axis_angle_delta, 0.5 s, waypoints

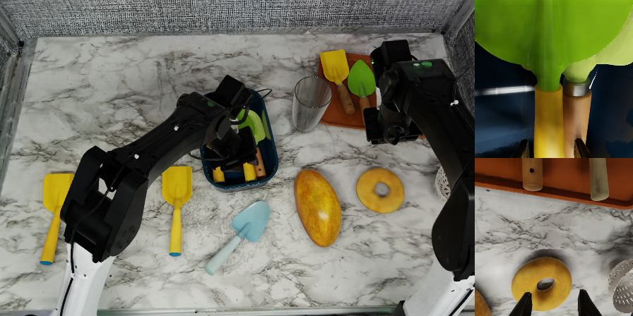R 381 -317 127, 10 -24 -97, -2 -97 24, 35. L 368 -25 37, -7 -41 -91, 19 -90 40, 33. Camera 8 7 881, 41 -1 -91, -3 -100 0

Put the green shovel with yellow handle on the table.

right position: 0.0 0.0 0.0; rotation: -0.55 0.08 0.83 0.4; gripper: 3.6
left position: 0.2 0.1 -0.1; rotation: 0.63 -0.74 0.24 1.0; gripper: 3.2
